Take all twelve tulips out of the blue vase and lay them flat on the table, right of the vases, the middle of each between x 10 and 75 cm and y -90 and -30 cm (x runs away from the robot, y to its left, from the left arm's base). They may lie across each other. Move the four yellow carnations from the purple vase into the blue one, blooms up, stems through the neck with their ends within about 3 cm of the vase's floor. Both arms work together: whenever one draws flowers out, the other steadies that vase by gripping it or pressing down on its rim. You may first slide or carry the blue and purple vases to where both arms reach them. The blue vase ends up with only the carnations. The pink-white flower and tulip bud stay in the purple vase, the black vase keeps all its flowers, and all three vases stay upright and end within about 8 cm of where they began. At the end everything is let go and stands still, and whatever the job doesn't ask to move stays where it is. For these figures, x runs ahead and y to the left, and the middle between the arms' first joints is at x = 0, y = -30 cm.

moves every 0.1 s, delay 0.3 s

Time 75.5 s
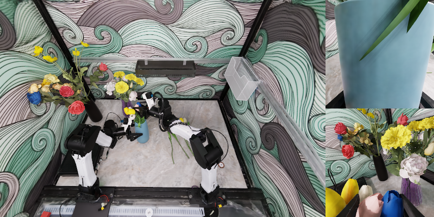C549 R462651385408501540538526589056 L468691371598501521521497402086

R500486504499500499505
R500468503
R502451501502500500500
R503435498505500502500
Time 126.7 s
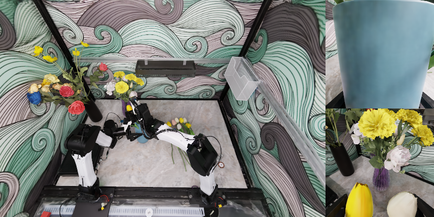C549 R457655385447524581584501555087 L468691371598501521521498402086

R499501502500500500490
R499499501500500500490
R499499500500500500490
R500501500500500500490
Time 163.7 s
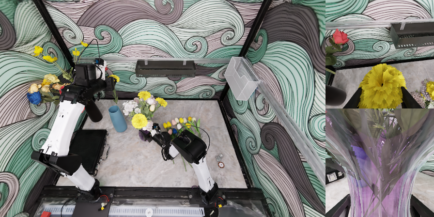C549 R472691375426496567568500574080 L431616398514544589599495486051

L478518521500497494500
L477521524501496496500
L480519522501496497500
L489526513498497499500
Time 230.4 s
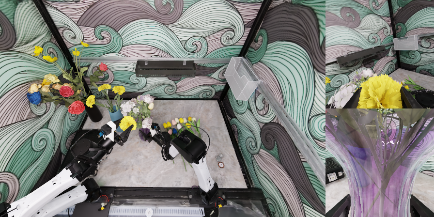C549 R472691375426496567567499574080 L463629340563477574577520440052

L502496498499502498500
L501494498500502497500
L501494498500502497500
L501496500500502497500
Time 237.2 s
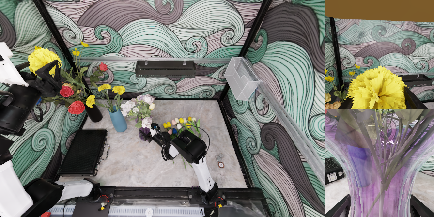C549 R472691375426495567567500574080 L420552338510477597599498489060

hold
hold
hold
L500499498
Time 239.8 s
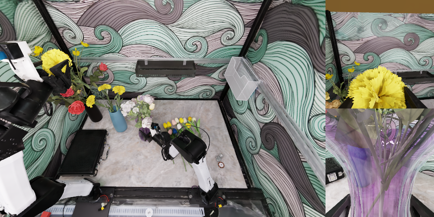C549 R472691375426495567567500574080 L422557347508484598600500491060

L505519532492498502500
L505519533492498502500
L503519531492498502500
L503519533493498502500
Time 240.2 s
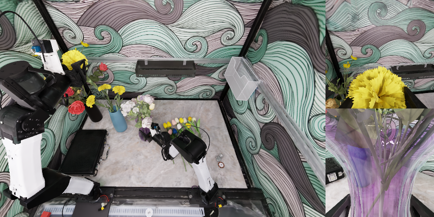C549 R472691375426495567567500574080 L426565361508494600600503492060

L503517535493498502500
L502512529495498501500
L501518527494498502500
L499528525491498503500
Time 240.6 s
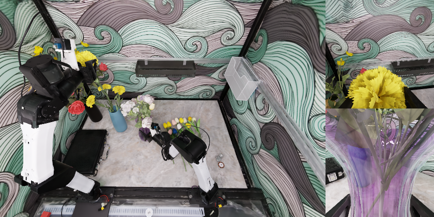C549 R472691375426495567567500574080 L429571372507502600600505493060

L497523518492498502500
L498529522491498503500
L499536525489498503500
L497529519491498502500
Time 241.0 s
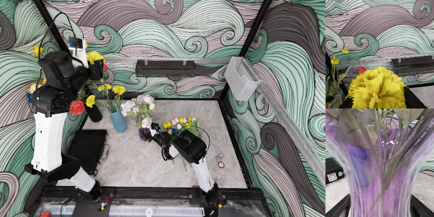C549 R472691375426495567567500574080 L431576381506508599600507493060

L498530521491498502500
L498534523490498503500
L498530519491498502500
L501528525493499501500
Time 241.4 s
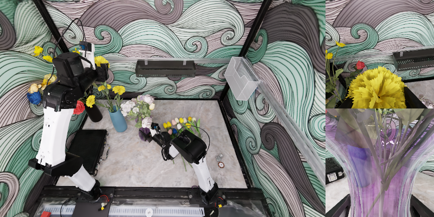C549 R472691375426495567567500574080 L432584387505517598599509493060

L504525528496500500500
L503525528498500498500
L501526527499501496500
L496526517500501495500
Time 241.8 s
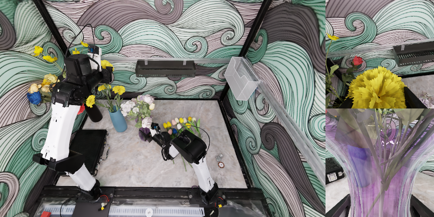C549 R472691375426495567567500574080 L434592392504524597599511493060

L491521506501501494500
L487512495504501493500
L485500490507501491500
L486496489509501490500
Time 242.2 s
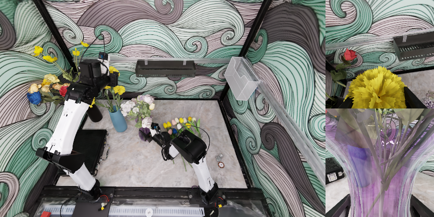C549 R472691375426495567567500574080 L435608401505532594599511491060

L488499492509501490500
L489505492508502491500
L490508492507502491500
L489508490508502492500
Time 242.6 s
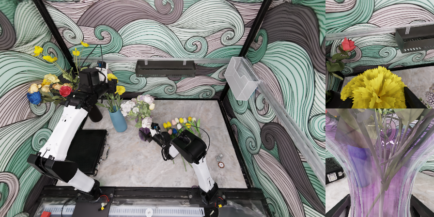C549 R472691375426495567567500574080 L431616398507532594599507491060

L490506488509502492500
L489508488508500493500
L489508490507499494500
L491502494506499495500
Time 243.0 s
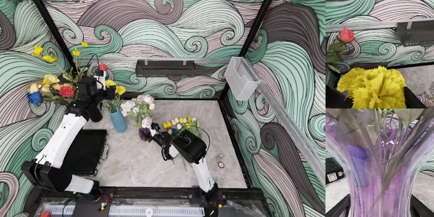C549 R472691375426495567567500574080 L428625396509531595599502490060

L493502496504500496500
L495502497503500497500
L496504496501500497500
L496503496
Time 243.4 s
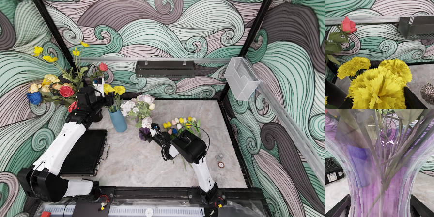C549 R472691375426495567567500574080 L425632393509528595600500490060

L496501496501499497500
L495501496500499497500
L495501496
L495503496499499498500
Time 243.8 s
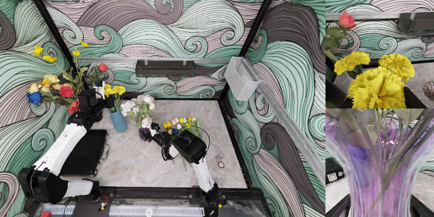C549 R472691375426495567567500574080 L425636392510529595599500490060

L496505496
L496503496
L496502497
L496502497
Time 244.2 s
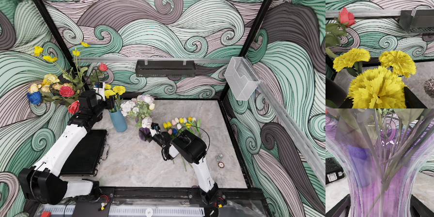C549 R472691375426495567567500574080 L425637392510530595599500490060

L496502498
L496502498
L496502498
L496502498
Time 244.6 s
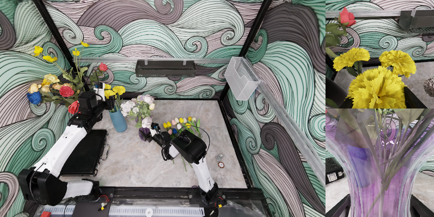C549 R472691375426495567567500574080 L425637391510529595599500490060

L497502498
L499502498
L500502499
L501502499
L501502499
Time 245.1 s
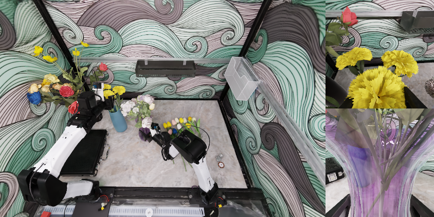C549 R472691375426495567567500574080 L424637391509529595600498491060

L501502499
L501502499
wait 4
L501502500499501500523
L501502500499501500523
L500500501500500500513
L499495503
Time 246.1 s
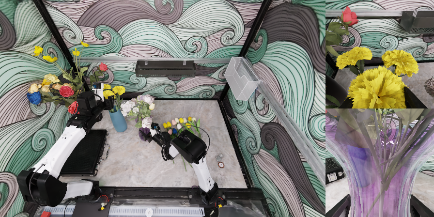C549 R472691375426495567567500574080 L424638391509530595600498491064

L498494503
L498494503
L498494503
L498494503
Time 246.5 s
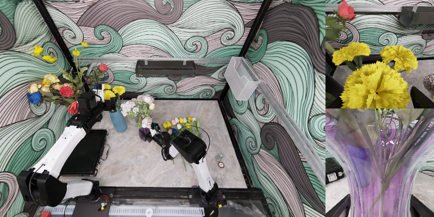C549 R472691375426495567567500574080 L424639390511532594599497490081

L498482497
L498470491
L497456477502500500500
L497449464503501500500
L497464452503502501506
L498479447503503501506
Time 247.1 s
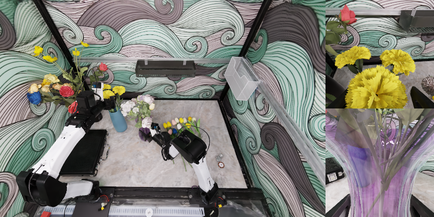C549 R472691375426495567567500574080 L424635390511530595599497490081

L500494448502503502500
L502507465498503502500
L503512470497503502505
L503513473498504502505
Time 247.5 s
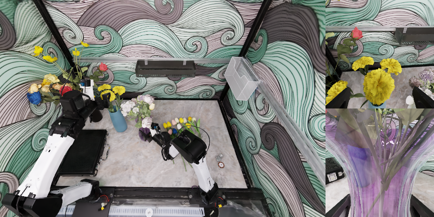C549 R472691375426495567567500574080 L422620376511522597599497490087

L504514470498504502500
L505507470500504502500
L505504475500504502500
L505508485499504502500
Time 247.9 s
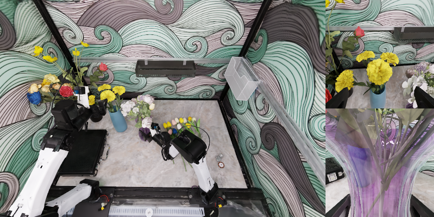C549 R472691375426495567567500574080 L421621366511520597599497489091

L505511489498503502500
L505512490497503502500
L505509489498503502500
L505506487499503502500
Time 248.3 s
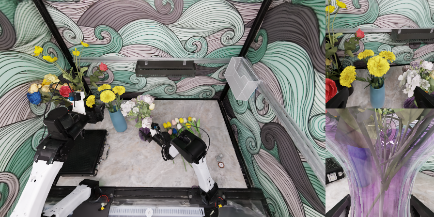C549 R472691375426495567567500574080 L421619359513517598599498488091

L505506487499503502500
L505508488498503502500
L504509491497503502500
L504509493497503502500
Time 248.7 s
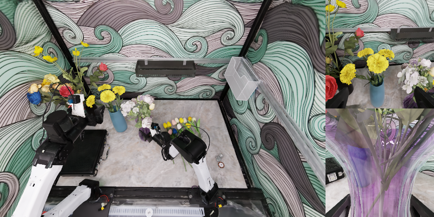C549 R472691375426495567567500574080 L421620356513516598599498487091

L504509496497503502500
L505510498497502502500
L504509498497502502500
L504508498497502502500
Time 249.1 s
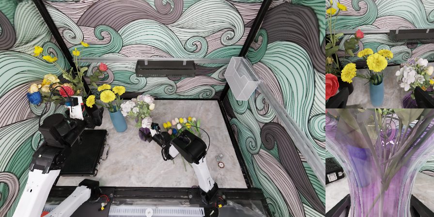C549 R472691375426495567567500574080 L421619353514514598599498486091

L502506498
L502504498
L502502498
L502501499
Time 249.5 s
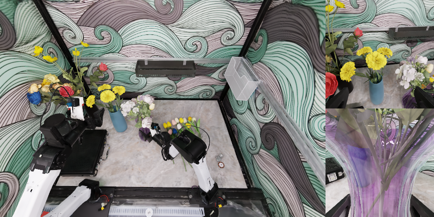C549 R472691375426495567567500574080 L422621353515516598599499485091

hold
hold
hold
hold
